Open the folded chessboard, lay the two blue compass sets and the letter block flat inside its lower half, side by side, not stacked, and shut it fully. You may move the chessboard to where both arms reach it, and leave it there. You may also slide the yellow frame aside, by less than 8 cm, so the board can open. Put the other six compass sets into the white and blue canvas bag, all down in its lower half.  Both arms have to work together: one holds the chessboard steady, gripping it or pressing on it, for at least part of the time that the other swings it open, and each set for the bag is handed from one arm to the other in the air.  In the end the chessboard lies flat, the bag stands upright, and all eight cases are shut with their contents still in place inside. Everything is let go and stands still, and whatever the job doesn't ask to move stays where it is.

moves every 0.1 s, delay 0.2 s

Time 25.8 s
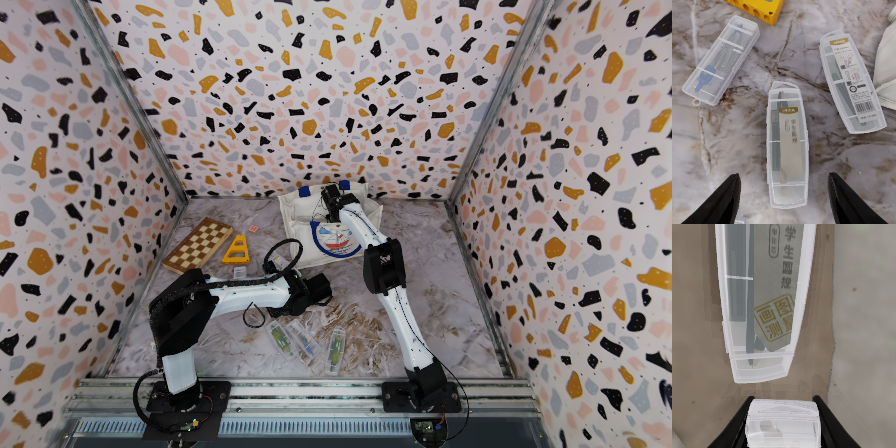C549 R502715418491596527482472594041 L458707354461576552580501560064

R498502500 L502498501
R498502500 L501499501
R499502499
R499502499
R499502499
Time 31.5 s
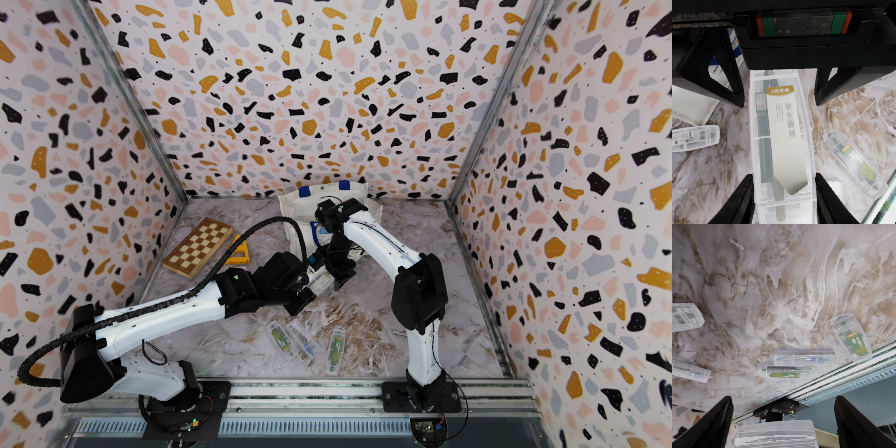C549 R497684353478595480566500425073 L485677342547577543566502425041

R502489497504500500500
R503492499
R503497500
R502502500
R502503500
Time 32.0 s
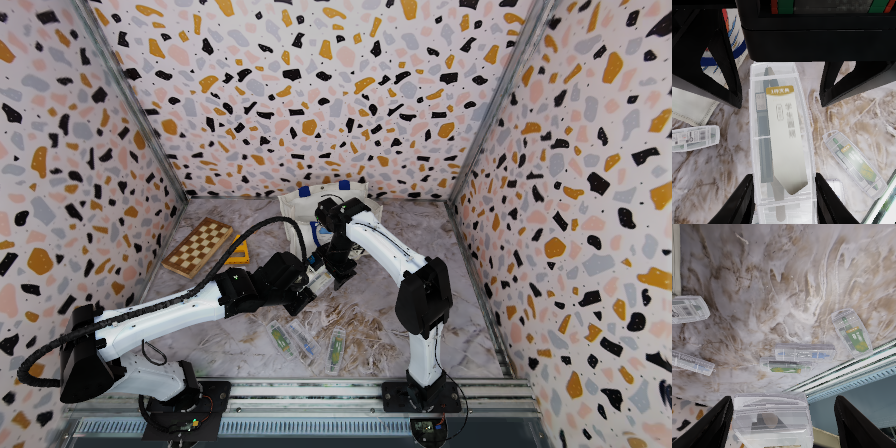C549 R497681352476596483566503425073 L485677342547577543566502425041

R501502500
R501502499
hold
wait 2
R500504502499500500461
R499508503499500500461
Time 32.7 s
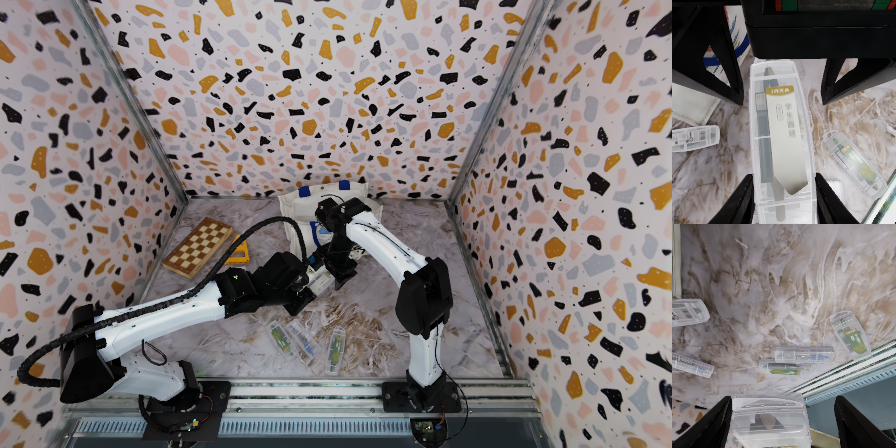C549 R497681352477596484566503425073 L485677342547577543566502425041

R499508503499500500480
R501508502499500499493
R501507503499500499493
R501507503499500499493
R501507503 L500499501500499500524
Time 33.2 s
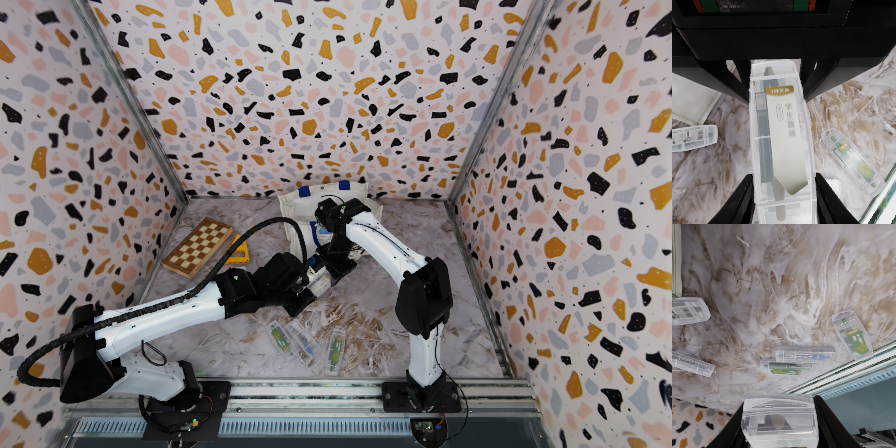C549 R497681352476596484566504425042 L485677341547578542565502424041

R501507503 L500499501500499500524
R501506503 L493500495500500500516
R500504503 L487502489499500501500
R507499506499499500490 L474503480
R514497510 L463507474497502503500
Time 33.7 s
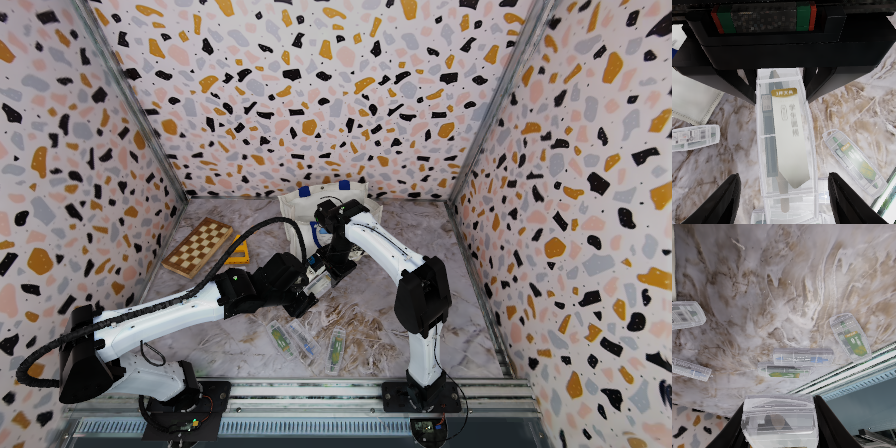C549 R497683352478596482566501425042 L484676341547577544566502425064

R526481509501513496490 L456510476497501504500
R533464506505528492490 L455510480497500504500
R531442508521509494490 L465513487495497503500
R529423511537484497490 L476516490493494502500
R523423515541457497490 L500527488487485503495
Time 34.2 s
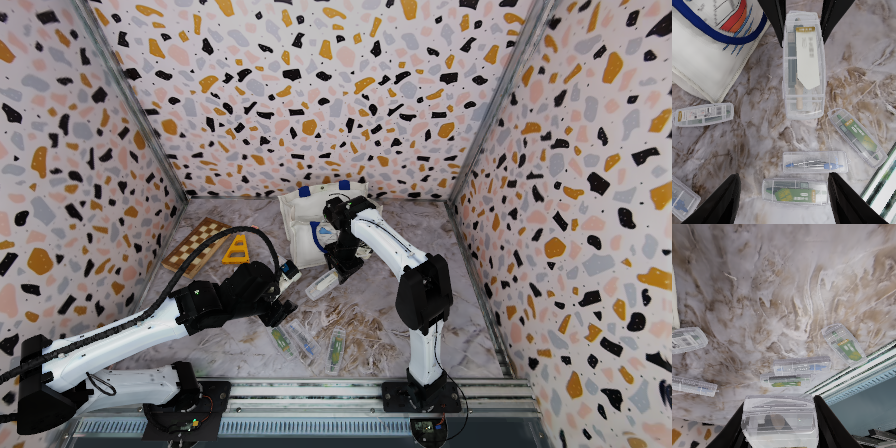C549 R505681356483598486556498417042 L469673334547575547568503427064

R518435517540441493490 L517536486481475504495
R512454518533433486490 L537547478482467505500
R508467519530430481490 L548547477486460505500
R506468519528429478490 L551545473496458502500
R504469520527428476490 L550540473504458499500
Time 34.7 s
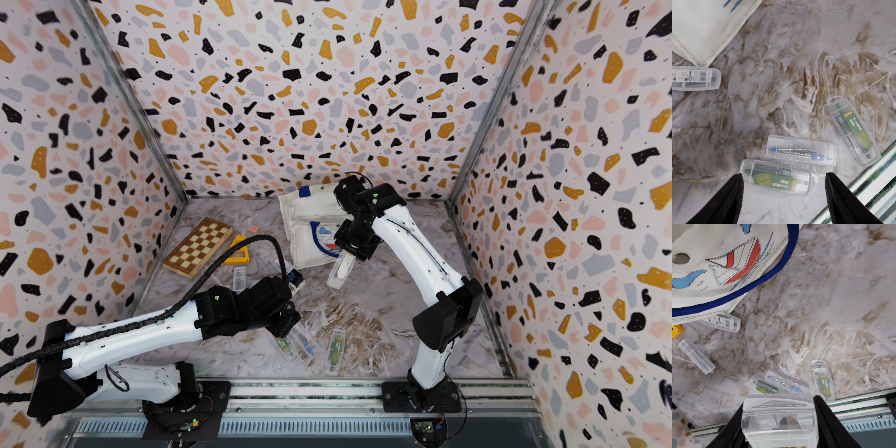C549 R512659362486597520593519469042 L478686326532585542582498442060

R502469521525428473490 L542537473510464496500
R502472522524429471490 L536534474513469495500
R501475523522430468490 L525529480513477496500
R501475524522431467490 L519524484512483497500
R498472527523431465490 L508518491509489500500
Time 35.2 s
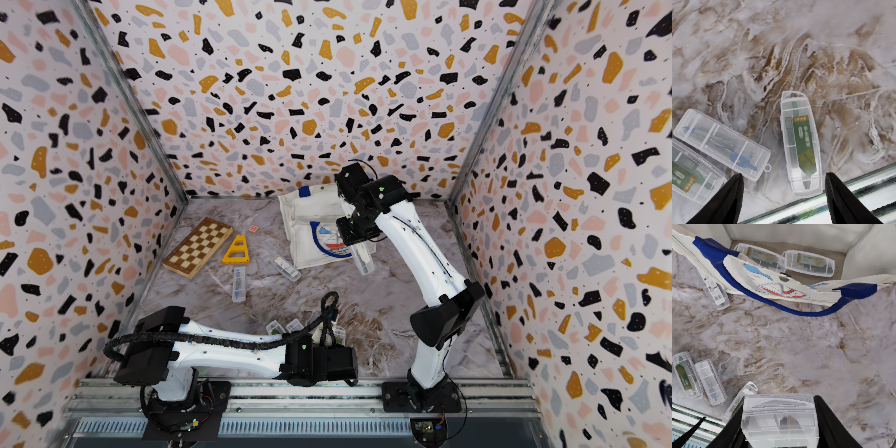C549 R514651368492593535585488552042 L501701311518581556596498472060

R497470529523432464504 L501514495506494502500
R491468537525433465490 L495511499504496504500
R486466543527435465493 L493510501503497505500
R476470556529443473493 L492510502503498506500
R468474567530451481493 L492511502502499507500
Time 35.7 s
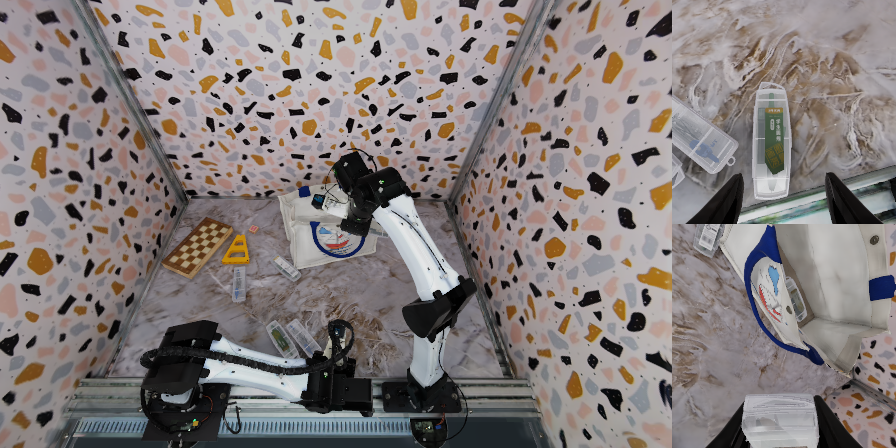C549 R513644378494587549510452587042 L505703308518577561598493479060

R459489579525465496490 L492511502502499507500
R453501587520475509490 L492511501502499507500
R454522583507497527490 L492510501502499506500
R457537575495515542490 L494505501501499505500
R471554556486521538504 L497501501
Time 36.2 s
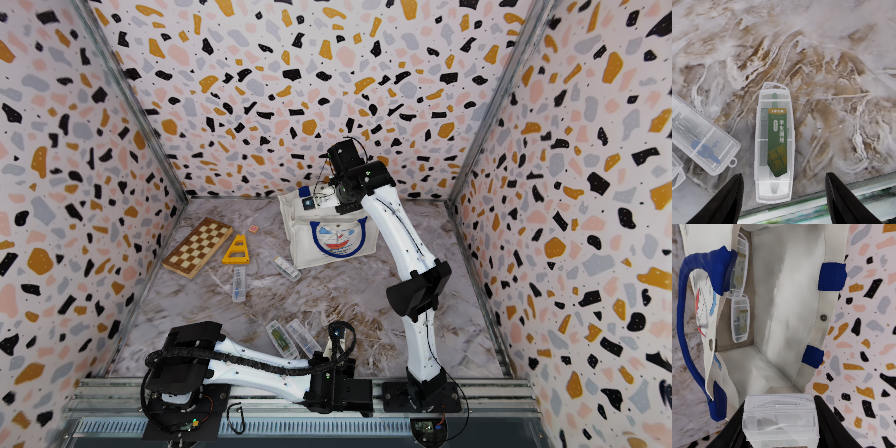C549 R502650405480578559472438573042 L504706308514577563598497481060

R481563544483521530500
R491570524482513514490
R495577510481505504490
R500573502486496493490
R505567498489491486504
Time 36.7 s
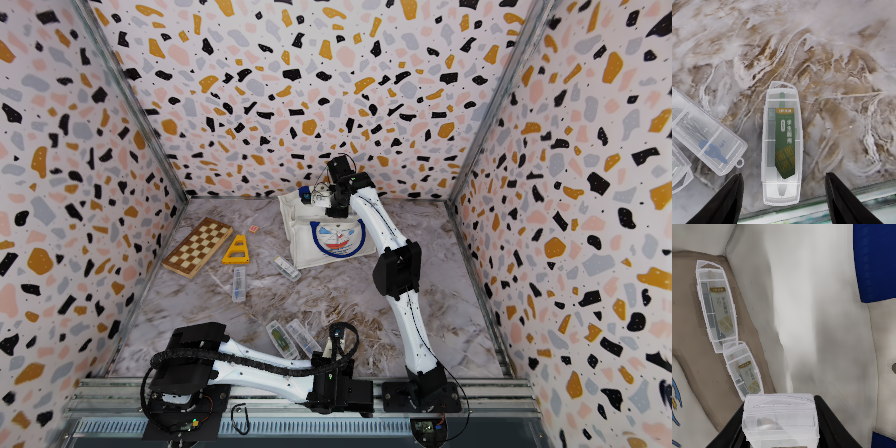C549 R498686419475588542503458591042 L503706308512577563598500481060

R507549499494489485500
R507536501498489486490
R505520502500491491490
R502511502501493494490
R498510501500495497504
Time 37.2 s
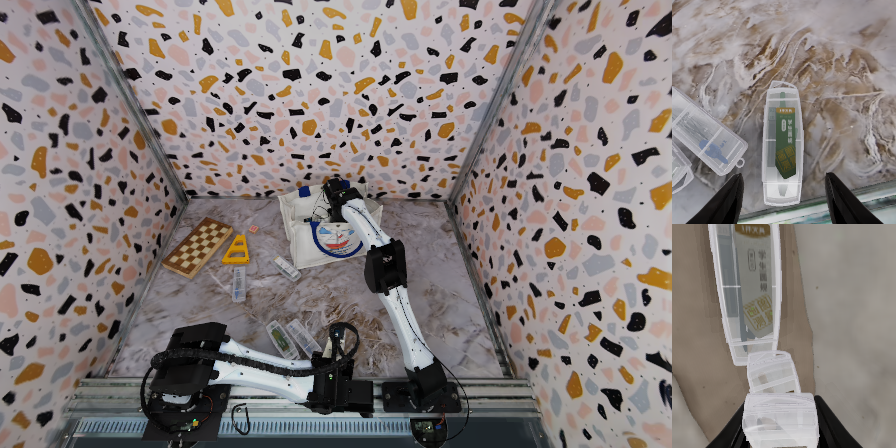C549 R502709418489596527488471595042 L503706308512577563598500481060

R497509501500497498500
R495507500500497500490
R494506500
R493505500499498502504
R493504500
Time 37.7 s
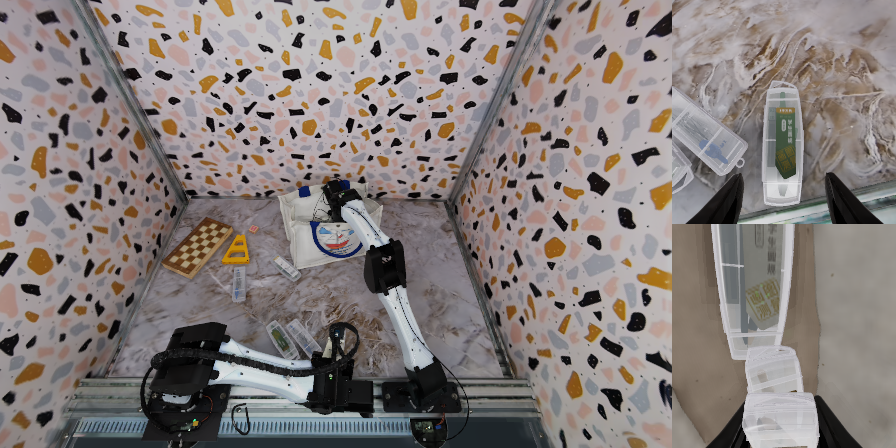C549 R503710418492596527484472595042 L503706308512577563598500481060

R493504500499498502490
R493504500
R493504500500499502504
R493504499
R494504499500499502490
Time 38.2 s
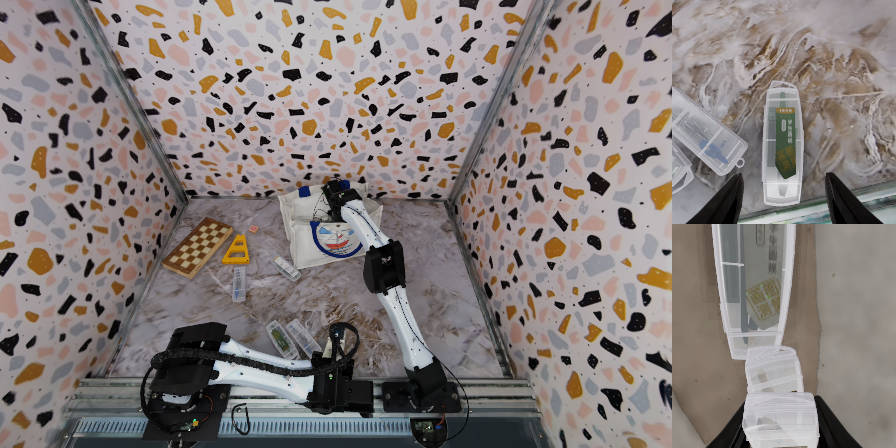C549 R503710418492596527484472595042 L503706308512577563598500481060

R494504499
R494504499499499502504
R494504499
R494504499
R495504499
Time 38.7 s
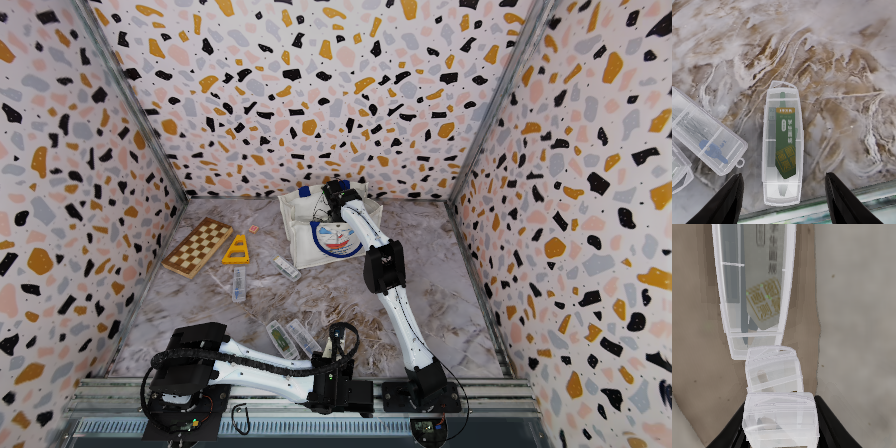C549 R503710418492596528483471594042 L503706308512577563598500481060

R495504498
R495504498499499501518 L503508500500501497500
R496504498499499501518 L506515500500502495500
R497504497499499501513 L503527500500503496500
R501503496 L499535500
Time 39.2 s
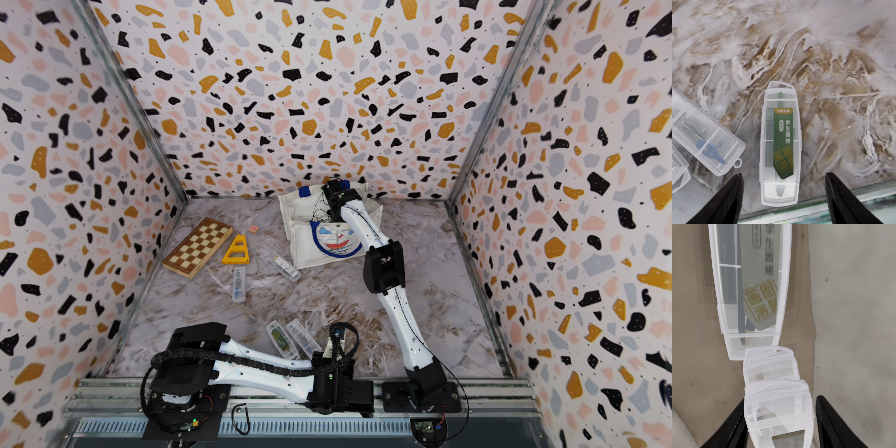C549 R501711419489595528483470594058 L504707308514576563598497481060

R505494501 L497535500500502501500
R506486506504502499500 L497532500
R506485506504502499500 L498524500500501501500
R506486506504502499500 L497519500
R505472503503501503500 L496515500500502502500
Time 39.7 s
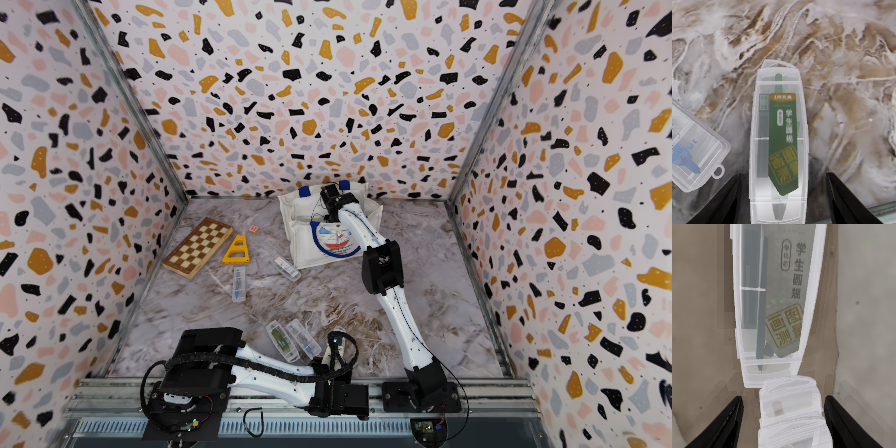C549 R500715416489597523482475595059 L503719308515576563598497480060

R504459499502500508500 L494513500500502503500
R496434502506500517500 L492513499500501503475
R490415506509500526500 L493513499499501503475
R487405505511499529500 L493513498498501503486
R484407502511497530500 L494512498498501503494
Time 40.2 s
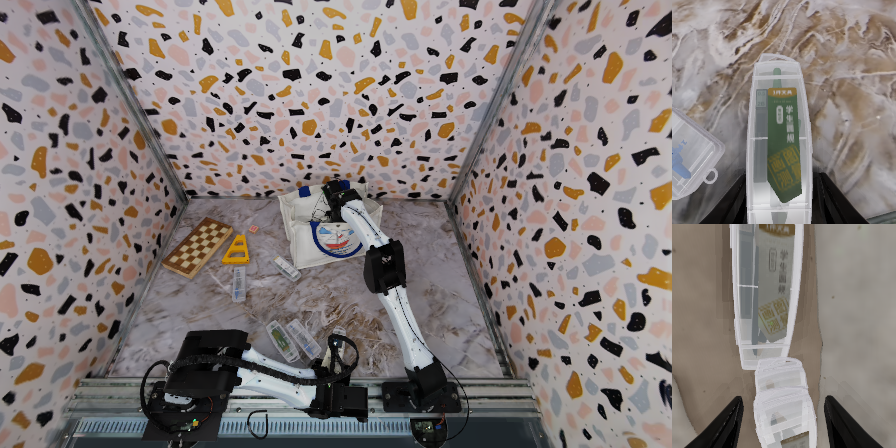C549 R500704418480594527485469594059 L503720309515575564598498479041

R485416494509495528500 L492512498498501504494
R486422488507493526500 L490513498498501504494
R491425477505491525530 L486503497497501507504
R495424469503490524530 L482494496496501509500
R501429456498490523516 L482472499491508514500
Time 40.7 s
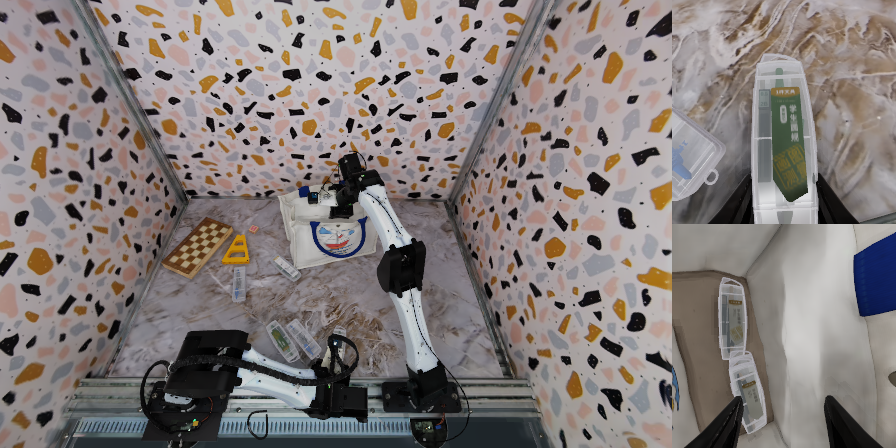C549 R497672417452579538493454588073 L503720309516575565598498479041

R505433447494490523500 L480450502487516519500
R511450433487490520500 L483433516480528517500
R514463426482490518500 L488424529476537512500
R515480421478489515500 L485426541478544505500
R515491420477489513500 L484432543482551500500
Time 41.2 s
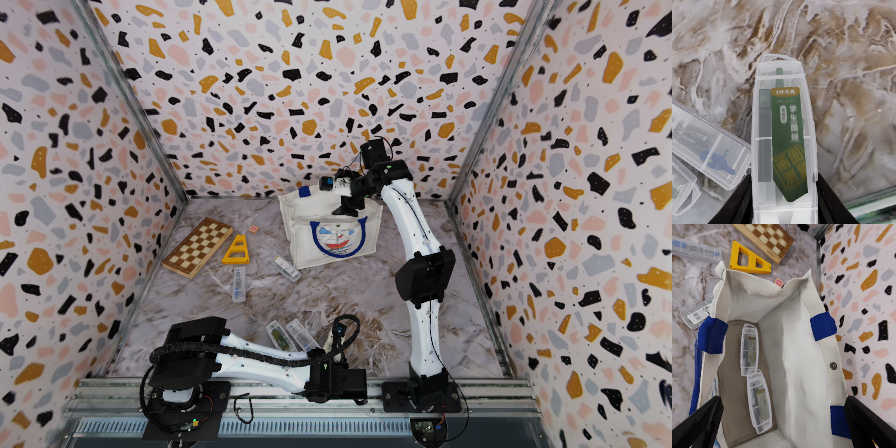C549 R501649399431567529496457590088 L499706314513586549592508462041

R515506421474488511500 L480436540491555494500
R515514423473489511500 L481433538498556487500
R511528433474487511500 L482431536508552482500
R507538440475486511500 L483429535515548479500
R495542457482481513500 L486436528519539480500
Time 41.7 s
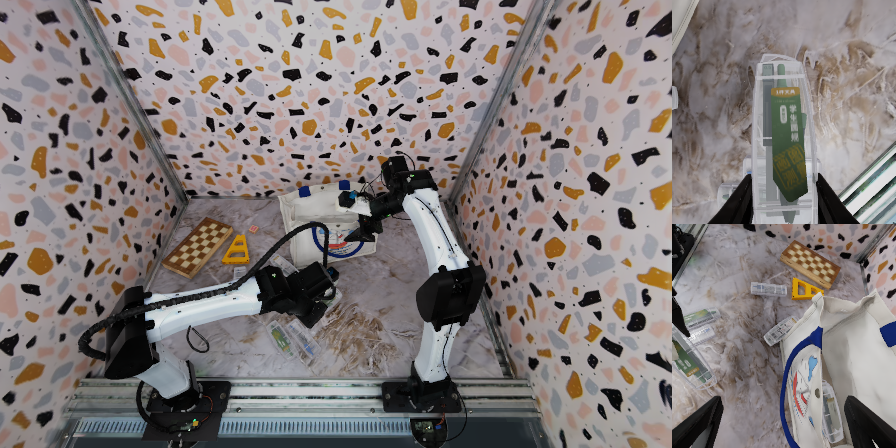C549 R509652371423564501489485598088 L487685338534591524565496424041

R486542470488479515500 L489441524520532482500
R472527481495483514500 L495451516517521485500
R462519485498488511500 L498458512514513487500
R459506483499492508500 L503464505511509489500
R463498484499496507500 L505468502510507490500
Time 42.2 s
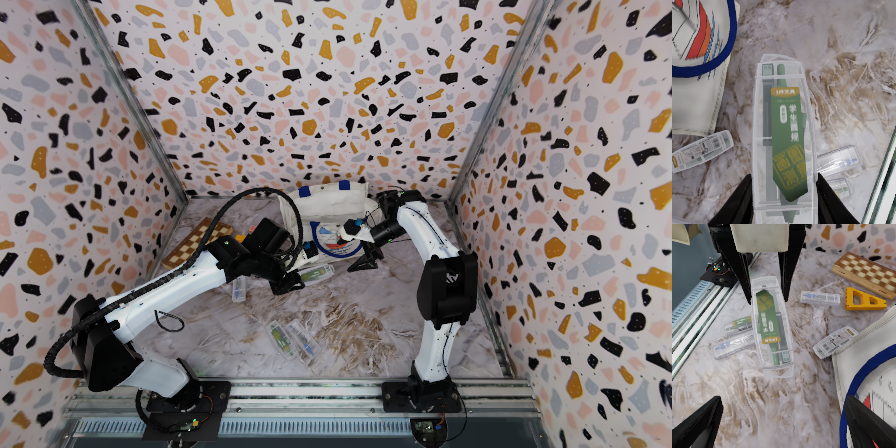C549 R505668361420555476469496595088 L478673349550583523541500409041

R476494487497499505484 L507469501509505490500
R484492488497501504484 L507470501508504490500
R489490489496501504491 L506470501507503490500
R492492488495500503500 L506471501507503490500
R494493490495500503500 L505474501507502491500
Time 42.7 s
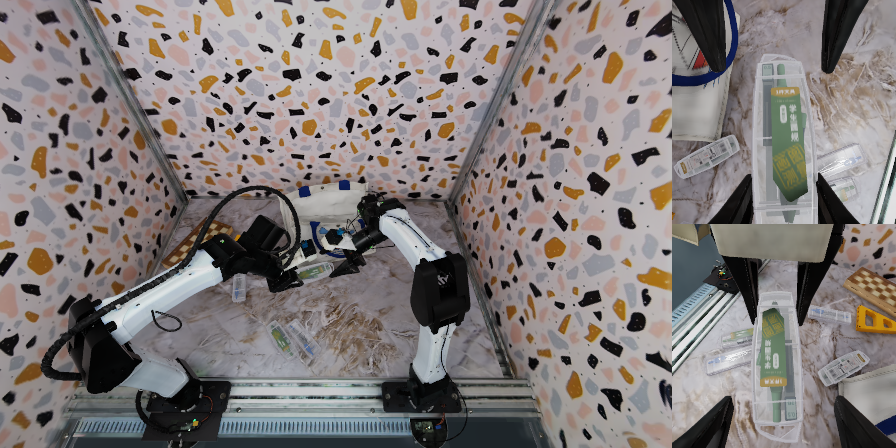C549 R495670357419553474465492593073 L478672349553582523537502407041

R496494491495500503500 L505482502505502494500
R497494491495500503500 L504491502502501497500
R497494491495500503500 L502500502
R497494490495500503500 L500504501
R498494491496500502500 L499506501
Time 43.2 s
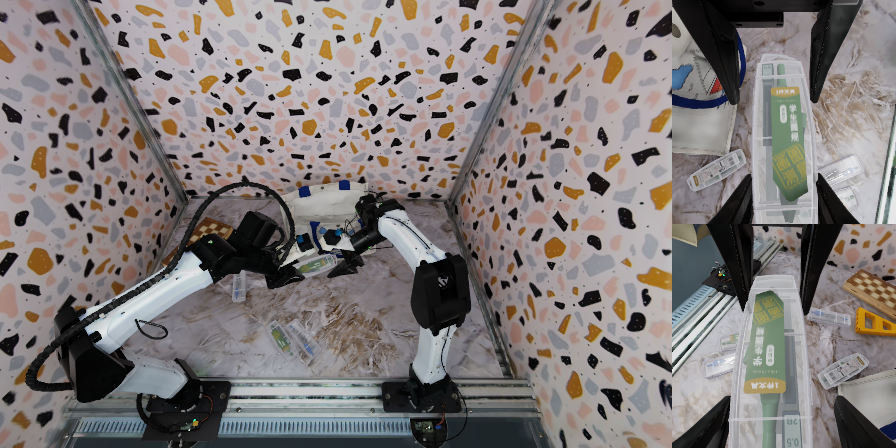C549 R494669357419553474465493593073 L480664349560575527535505407041

R499495494497500502500 L499506501
R500497496 L500506501
R500500498 L500506500
L500505500
L499503500
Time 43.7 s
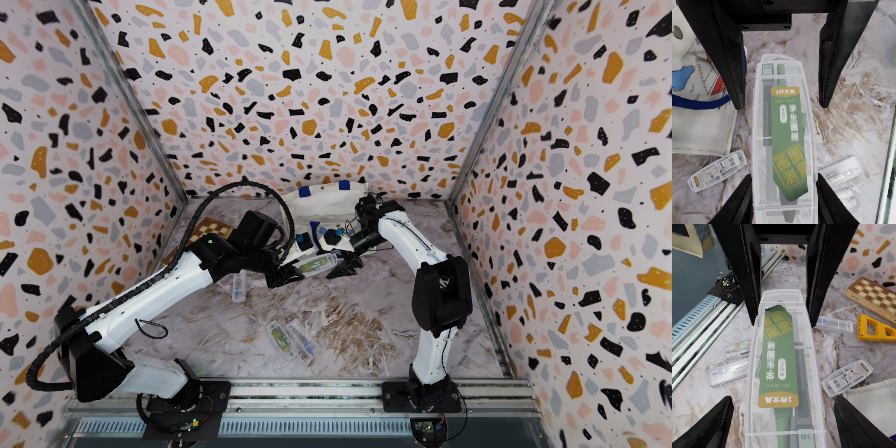C549 R493668355418549472465495593073 L480664350560575526535505407041

L499502499
L499502499
L499502499
L499502499
L499502499
L499502499
L499502499
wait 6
R501498501500500499462
R502496501500500499462
R502496502500500499479
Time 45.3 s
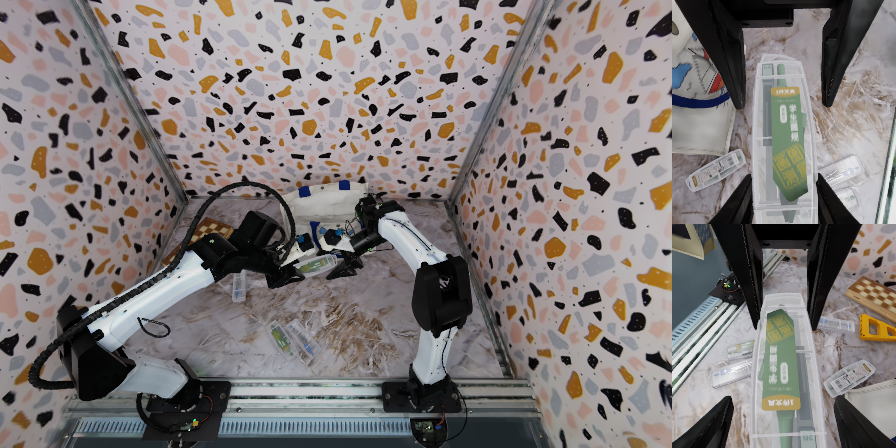C549 R493668354418549472465495594056 L480665350560576526535504407041

R502495502500500500494
R501495502500500500494
R501496502500500500494
R501496502500500500504 L499500501501500500524
R501496502 L499500501501500500524
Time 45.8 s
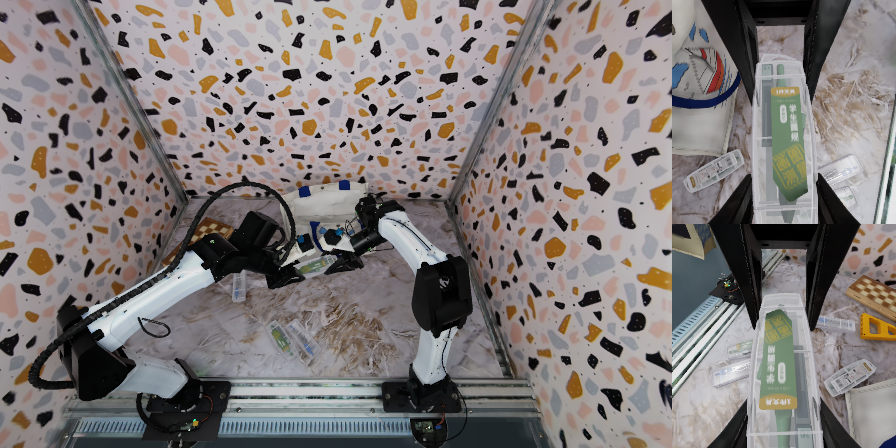C549 R493668354418550472465496594041 L480665349560576525535504406041

R501497502 L493501496499500501516
R500500503 L486500492
R509500503500498501500 L473504486491491499500
R519499503500497501500 L461507480484482497500
R525484507516494500500 L465512481475468496484
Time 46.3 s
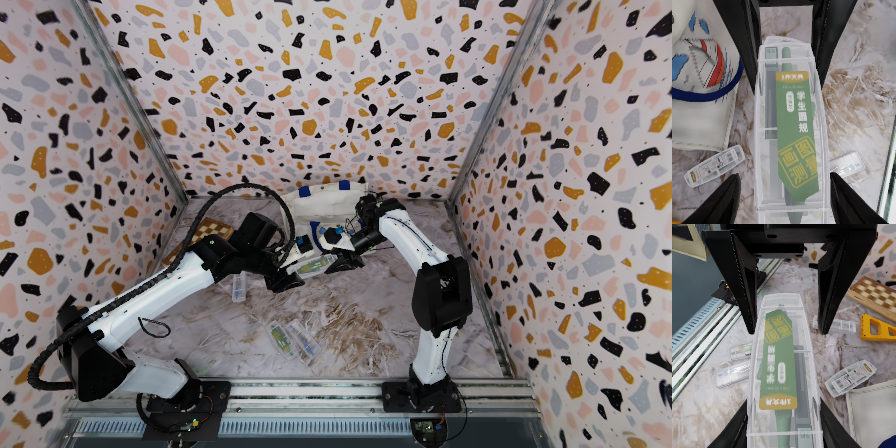C549 R494666354418550471464496593041 L476668349557578526538503407064

R528469510531492499500 L473518483468458496484
R520445527546495500500 L482524486465453497491
R515428543555499501500 L484529487464450498500
R507428564541511505500 L486533486465448500500
R499437580524521509500 L488535486466448502500
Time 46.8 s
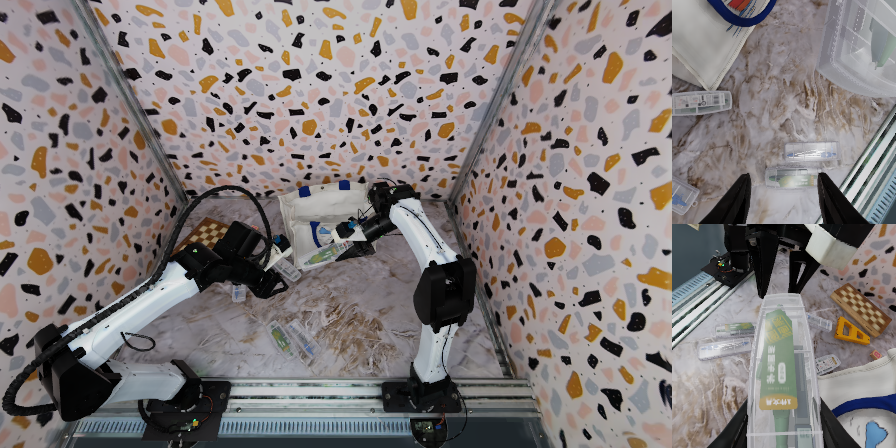C549 R501653363419556486460463584041 L465673344548584525575476438049

R492463595510523513500 L489538484468447505500
R487486607502522515500 L488540484470446507500
R486513606502516513500 L487542482472445510500
R487523599505511511500 L486543482475445512500
R490545579503509503500 L486543482479448514500
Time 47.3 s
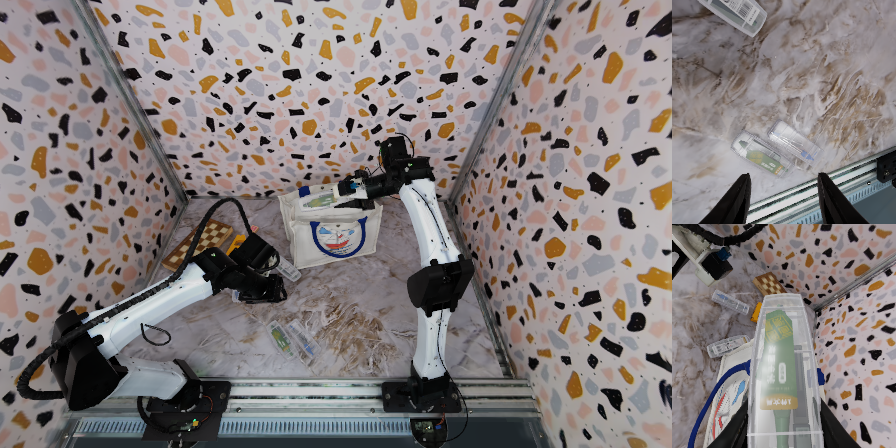C549 R499639397413546517484441579041 L462687339530594515595469502049

R492563563501509495500 L485542481482452515500
R495583536491510485500 L485537482486461515500
R497594521485512477500 L486533484488469515500
R494601508481514472500 L488524487491479512500
R490606499478515469500 L489518488493487510500
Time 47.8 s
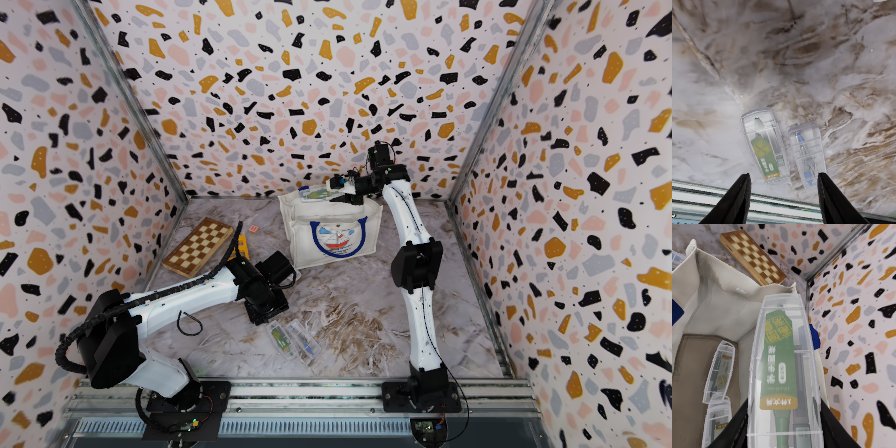C549 R497664417419555522488448584041 L460702333510599505584489554049

R489598497482515470500 L490511490495493508500
R491588500488515473500 L492506492497496506500
R495569502493513478500 L492504493497497505500
R496552506498511483500 L492504493497498505500
R496534510502508489500 L492504493497499505500
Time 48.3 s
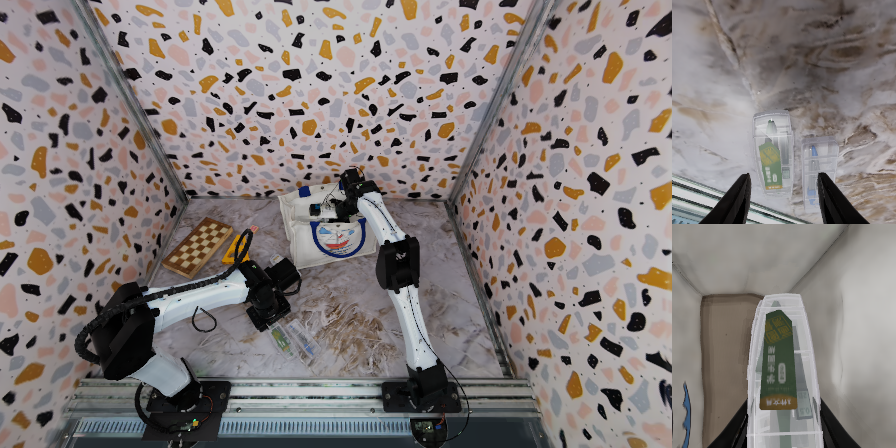C549 R492699412445583512485476596041 L459706332505600503578495562049

R497526509503506492500 L492504494497499505500
R497520508503504495500 L492503494497499504500
R497519507502504496500 L493503495497499504500
R498518505501503496500 L495501496498500502500
R499517504501503495500 L498500498
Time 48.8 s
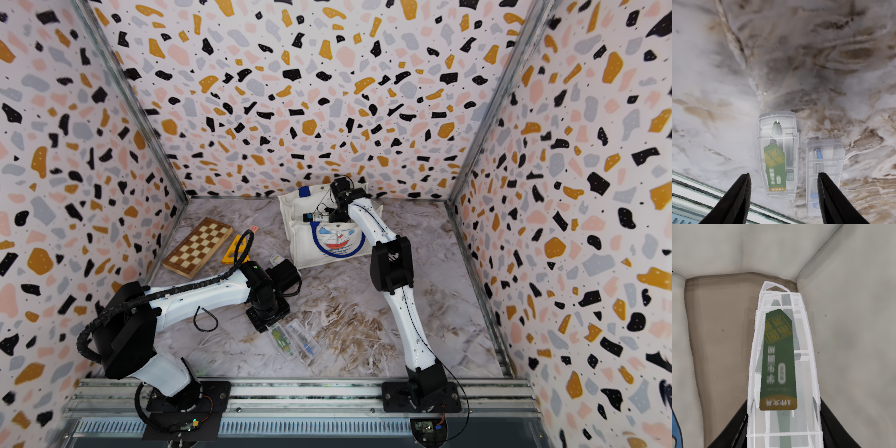C549 R490704413452586515487476596041 L458707331502600501578498563049

R500517504501503496500
R500517504501502496500
R500517504501502496500
R500517503501502495500
R500516503500502496500
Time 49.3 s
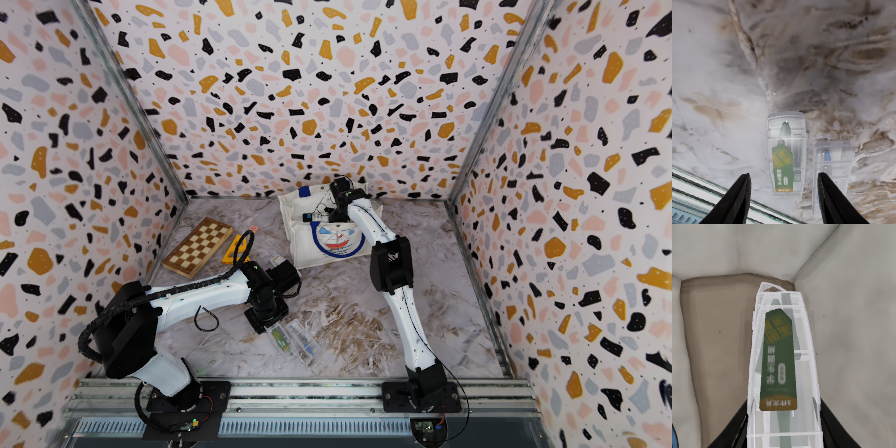C549 R490705413452586516488476596041 L457707330500600500578500563049

R501515501500502496500
R502513500499501497500
R503512500498501497500
R503509498498500497500
R502507498
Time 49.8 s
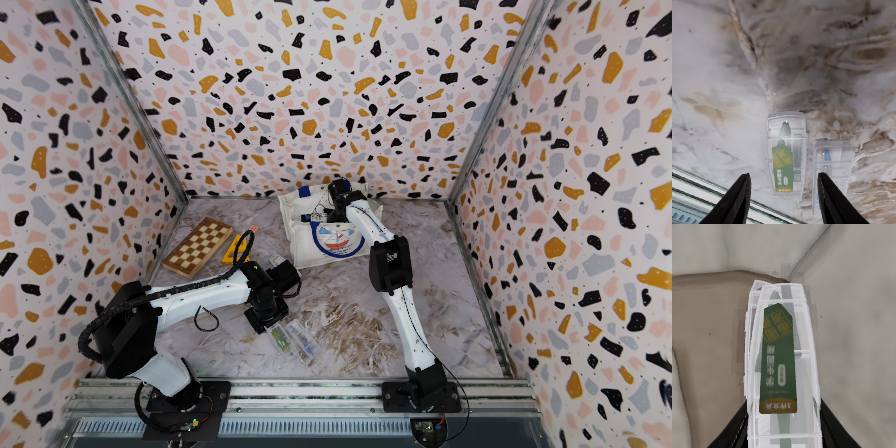C549 R489707415453587518489474596041 L457707330500600500578500563049

R502505497
R501503497
R500501496
R499499497
R499498497
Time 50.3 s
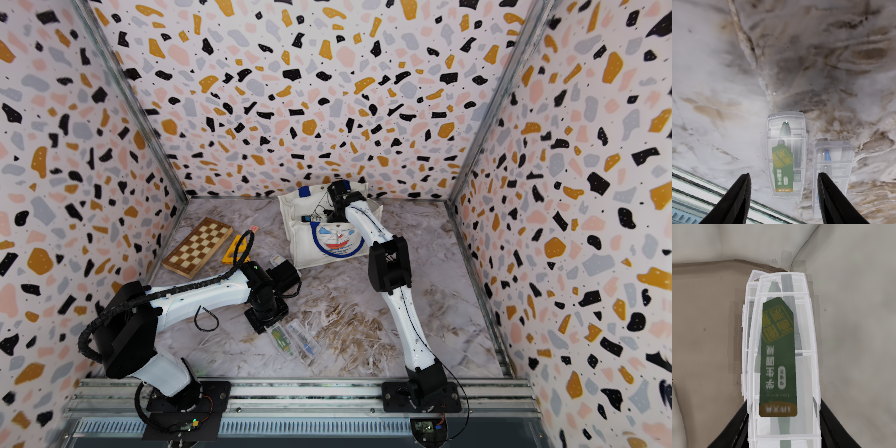C549 R490709415456588518489475596041 L457707330500600500578500563049

R499498497
R499498498
R500498499
R499498499
R499497500
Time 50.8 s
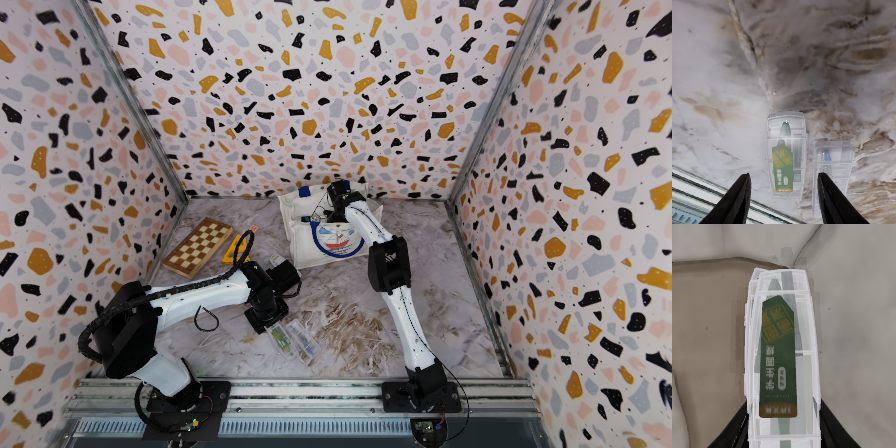C549 R490709415456588517489476596041 L457707330500600500578500563049

R499497500
R499497501
R499497502
R499497503
R499497503
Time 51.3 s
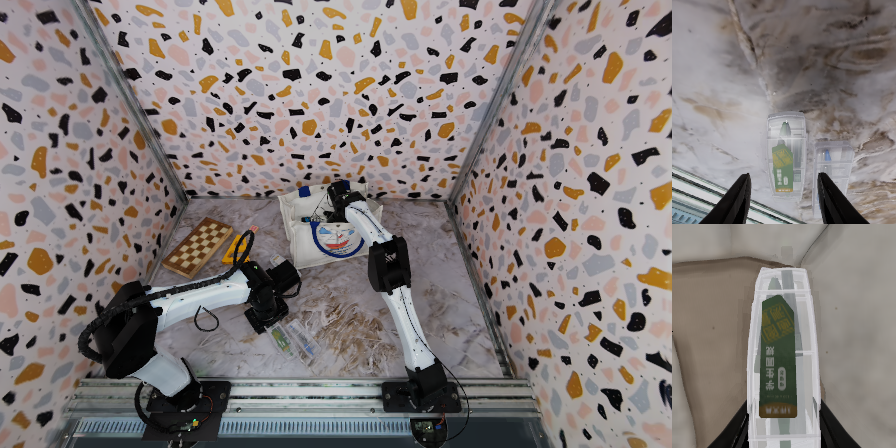C549 R490710413457589515488478597041 L457707330500600500578500563049

R499497503502500501519 L504506503502500498500
R499497503502500501519 L507512506503499497500
R499497503502501501514 L506524505503499497500
R499497503 L504533503
R504483501500500503500 L501536500500500501500
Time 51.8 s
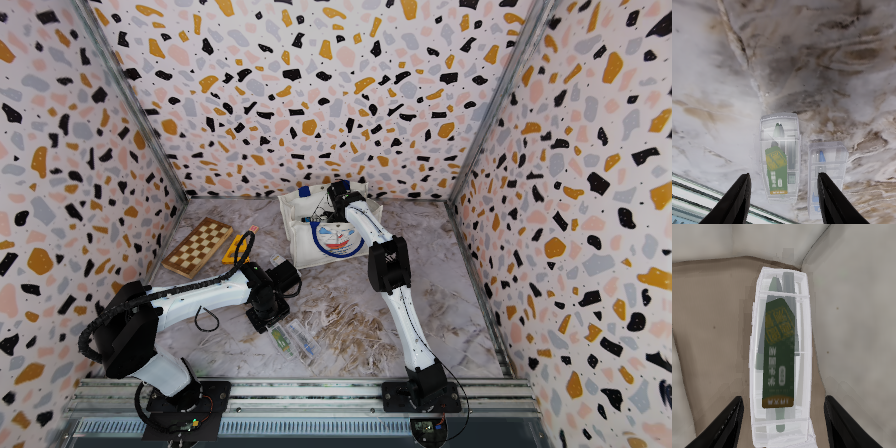C549 R490710413457589515488478597059 L458709331503600502577496563049

R508468500499499504500 L500534499
R508444507503500511500 L500526499499500501500
R506431513507502517500 L499521499
R507428512509502519500 L498516499499499502500
R504415511514502520500 L496515497
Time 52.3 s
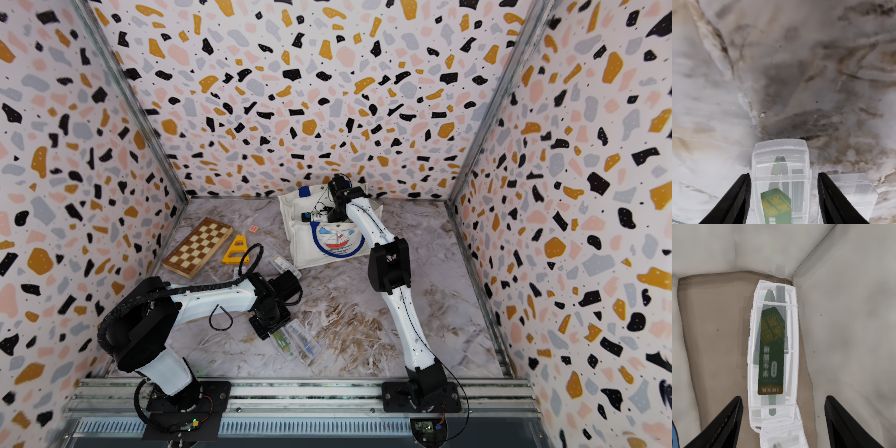C549 R490701415452586517488475596059 L458719331502600501578497563049

R497398507519501520500 L495512496498499502486
R492389503523500520500 L495509496498499502486
R491391495522500519529 L496508497499499502492
R492401487519500518529 L497507498499499502494
R492412474512501517516 L495507496498499502494
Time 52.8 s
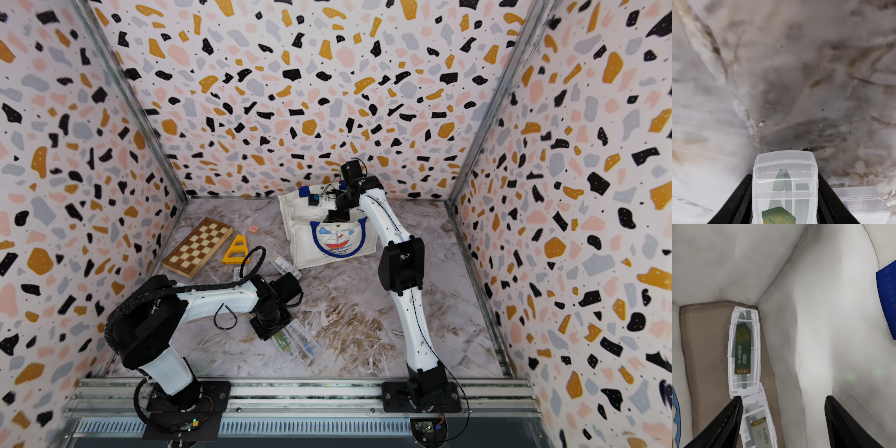C549 R492676417438573530495458591072 L458721330502600501578498563041

R491418465508502516500 L494507495498499503494
R489428451502503516500 L490498491496499505504
R489434442499503516500 L485488487494499507500
R492449436495503515500 L484464489493495507500
R494459435493503513500 L485440494494492507500
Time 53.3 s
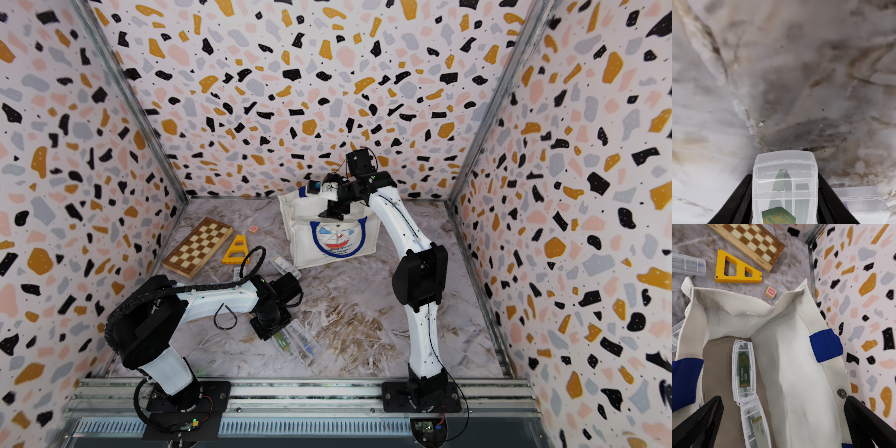C549 R489655402431563535503454589088 L457721330500600500578500563041

R496477436491502511500 L493425512497482502500
R496490437490502509500 L493423524498473500500
R497504441488504507500 L488433533496466499500
R497511445487505506500 L487441536494463499500
R498519455486509505500 L487452537493464498500
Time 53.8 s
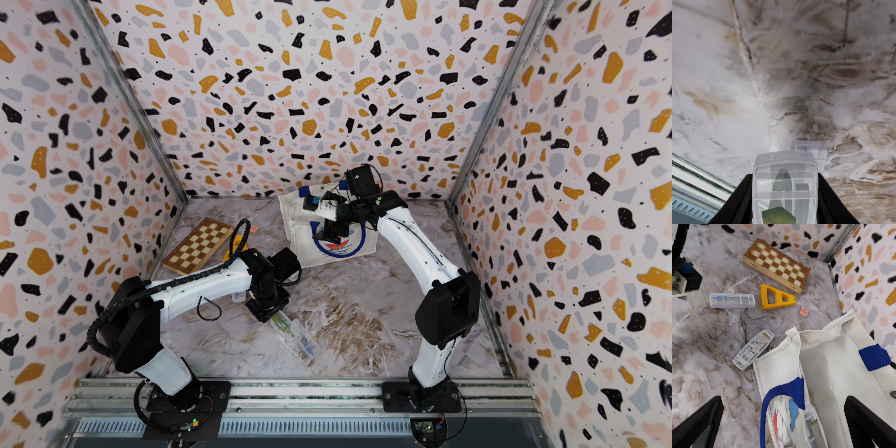C549 R487654375427563526508470595088 L458695339503600501563497577041

R498525463486512503500 L488458536493466496500
R492529473487514502500 L489466529495472495500
R485530481489514501500 L490470525496477495500
R473515494495510502500 L493480516497484496500
R465501505500506504500 L495487512498489497500
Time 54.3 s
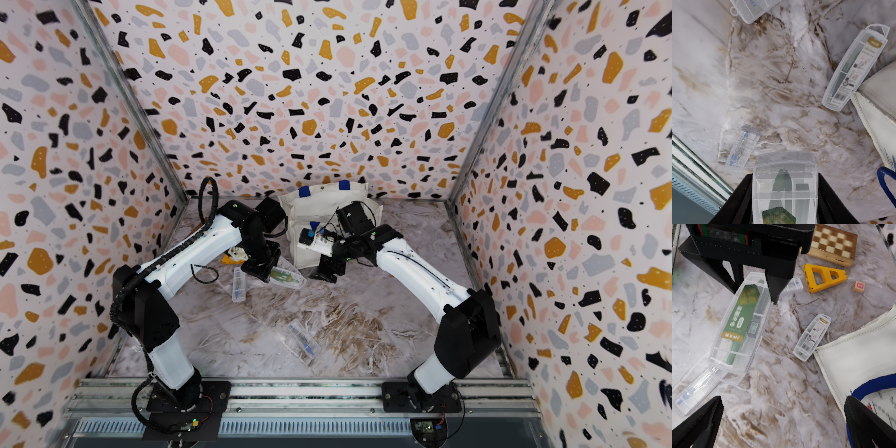C549 R485673356432571515515493599088 L455678358511599504528493596041

R465491513503504505500 L496494504497493499500
R468489515504503505500 L498497500497496500500
R476484514505503505485 L498499499497497500500
R480481512505503506485 L498499498498497500500
R486481511505503505491 L498499499498497500500
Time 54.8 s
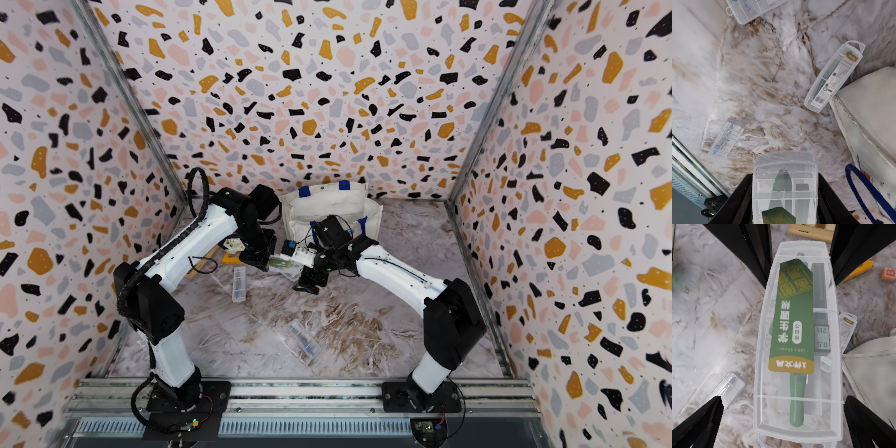C549 R474679355433573513517497599082 L454675362513599505521493597041

R489483510504502505500 L498499499498497500500
R492483509504502505500 L498499499
R493484508504502505500
R494483508504502505500
R494483508504502505500
